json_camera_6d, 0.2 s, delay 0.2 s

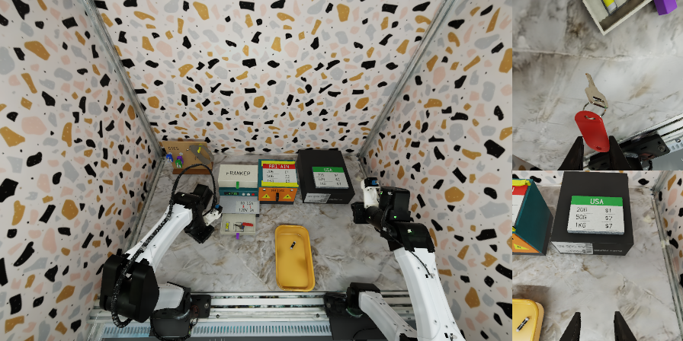R 358 126 746, -1 -11 99, 100 0 1, 30. L -205 254 801, -2 65 76, 83 44 -35, 23. Camera 905, 2 -63 -78
{"right": {"position": [0.358, 0.126, 0.746], "rotation": [0.002, -0.994, -0.109, 1.000, 0.000, 0.014], "gripper": 0.030}, "left": {"position": [-0.205, 0.254, 0.801], "rotation": [0.561, -0.619, 0.550, 0.828, 0.437, -0.353], "gripper": 0.023}}

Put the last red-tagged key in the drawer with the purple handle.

{"right": {"position": [0.358, 0.126, 0.746], "rotation": [0.001, -0.994, -0.110, 1.000, 0.000, 0.014], "gripper": 0.030}, "left": {"position": [-0.159, 0.209, 0.828], "rotation": [0.838, -0.412, 0.358, 0.545, 0.654, -0.525], "gripper": 0.019}}
